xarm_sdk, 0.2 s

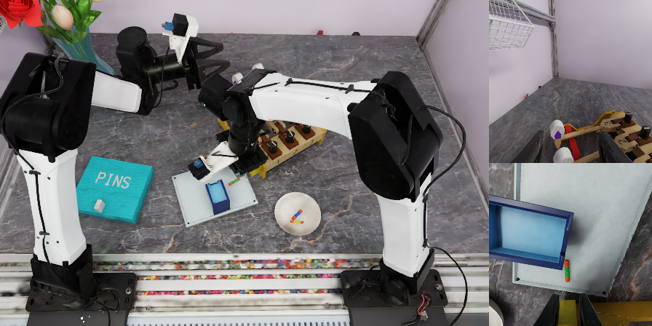R 251 4 55, -6 11 -99, 86 52 1, 19. L 466 40 190, 26 -96 3, -96 -26 1, 50. Camera -120 2 709, 51 -2 -86, -1 -100 1
right.set_servo_cartesian([250.8, 3.7, 55.3, 179.5, -7.0, 121.3])
right.set_gripper_position(175)
left.set_servo_cartesian([465.7, 39.6, 189.5, 11.6, -88.0, 93.8])
left.set_gripper_position(467)

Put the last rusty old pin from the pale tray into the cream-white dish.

right.set_servo_cartesian([240.1, 12.2, 45.5, 179.8, -9.5, 122.7])
right.set_gripper_position(169)
left.set_servo_cartesian([465.5, 39.5, 189.3, 11.2, -88.2, 94.1])
left.set_gripper_position(472)
